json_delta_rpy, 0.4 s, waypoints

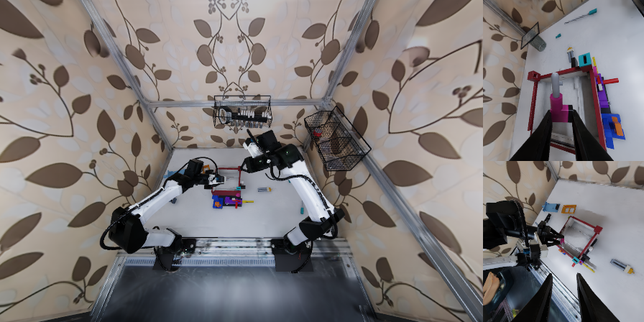R 265 -69 361, 30 62 -73, 52 -74 -42, 34. L 294 66 201, 31 -72 -62, -88 3 -48, 27. Camera -140 -64 896, 64 2 -77, 1 -100 -2

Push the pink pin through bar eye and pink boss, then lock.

{"right": {"position": {"x": 26.6, "y": 27.9, "z": -34.5}, "rotation": {"roll": -7.8, "pitch": 13.5, "yaw": -10.9}}, "left": {"position": {"x": 16.8, "y": -44.2, "z": 43.1}, "rotation": {"roll": -6.4, "pitch": -14.5, "yaw": -12.6}, "grip": 0.00}}
